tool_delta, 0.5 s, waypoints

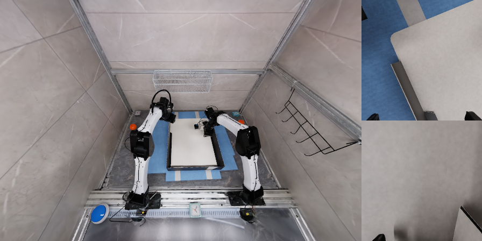R 202 748 502, -23 97 11, -2 -12 99, 76. L -88 663 563, 22 91 35, 93 -8 -37, 76. Camera 799, 0 77 64, 100 0 0

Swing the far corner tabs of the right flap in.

R507492489501501496499 L500500500500500500501
